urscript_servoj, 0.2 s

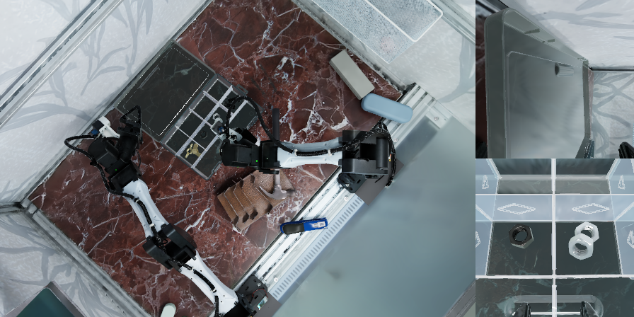R joints 41 109 64 -10 24 29, 391 -63 55, 67 3 -74, 6 -100 1, 34. L joints -8 162 137 -7 47 -57, 650 81 52, 45 -81 -37, 6 -39 92, 94. Camera 265 17 1157, 5 -5 -100, -74 -67 0
servoj([0.7120, 1.9028, 1.1253, -0.1747, 0.4214, 0.4997]) # right
rq_move(162) # right
servoj([-0.1464, 2.8208, 2.3845, -0.1219, 0.8260, -0.9949]) # left
rq_move(3) # left

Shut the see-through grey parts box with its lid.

servoj([0.7129, 1.9072, 1.1329, -0.1772, 0.4212, 0.5000]) # right
servoj([-0.1700, 2.8066, 2.3729, -0.1492, 0.8114, -0.9976]) # left
rq_move(0) # left
